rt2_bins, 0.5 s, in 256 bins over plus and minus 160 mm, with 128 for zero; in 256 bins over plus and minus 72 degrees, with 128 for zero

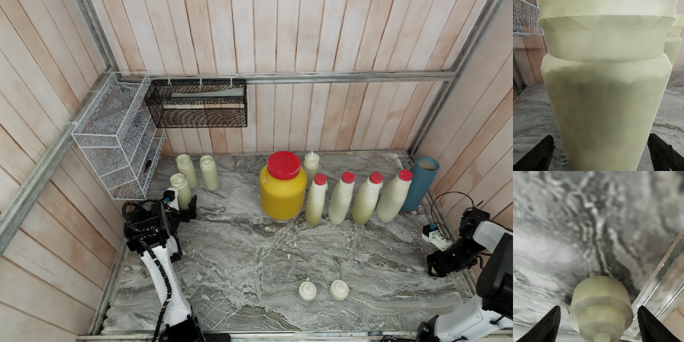R 233 -442 23, 1 -1 -100, 34 -94 1, 74. L 482 426 48, 99 -14 -4, -14 -99 0, 90. Camera -139 101 911, 66 4 -75, 3 -100 -3

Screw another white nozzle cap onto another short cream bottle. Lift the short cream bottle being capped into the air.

0 128 128 127 128 128 128 220 128 127 127 128 128 128 211
